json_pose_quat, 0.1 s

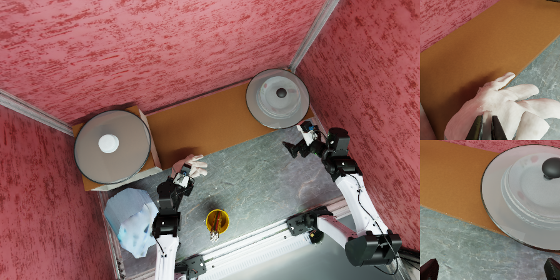R 364 -333 196, 74 27 -62, 34 -94 -1, 97. L 386 141 194, 67 -48 -56, -66 -74 -16, 9. Camera 250 77 1064, 25 -8 -97, -34 -94 -1
{"right": {"position": [0.364, -0.333, 0.196], "rotation": [0.078, -0.887, -0.155, -0.429], "gripper": 0.097}, "left": {"position": [0.386, 0.141, 0.194], "rotation": [0.097, 0.813, -0.348, 0.456], "gripper": 0.009}}

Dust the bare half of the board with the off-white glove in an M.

{"left": {"position": [0.415, 0.163, 0.181], "rotation": [0.033, 0.858, -0.233, 0.456], "gripper": 0.000}}
